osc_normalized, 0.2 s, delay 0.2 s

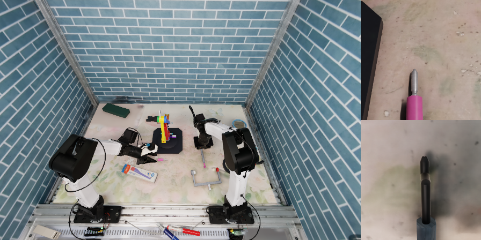R 345 -197 33, 9 -1 -100, 10 -99 1, 34. L 273 72 40, 2 -81 -59, -100 -2 0, 36. Camera -151 -63 861, 65 -1 -76, 0 -100 1

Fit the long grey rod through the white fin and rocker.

[-0.001, 0.003, 0.004, 0.000, 0.000, 0.000, 0.25, 0.002, -0.028, -0.021, 0.000, 0.003, -0.006, 0.21]
